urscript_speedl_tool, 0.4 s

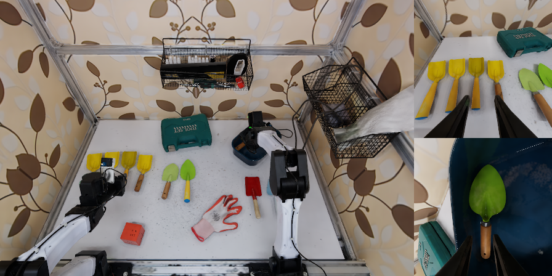R 186 833 684, -7 83 55, 57 49 -66, 35. L -357 773 456, 5 51 86, 100 0 -6, 46. Camera 889, -1 76 64, 100 1 0

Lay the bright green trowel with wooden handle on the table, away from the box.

speedl(in_tool([-0.001, 0.004, 0.035, 0.00, -0.01, 0.00]), a=5) # right
rq_move(161) # right
speedl(in_tool([0.000, 0.000, 0.000, 0.00, 0.00, 0.00]), a=5) # left
rq_move(129) # left
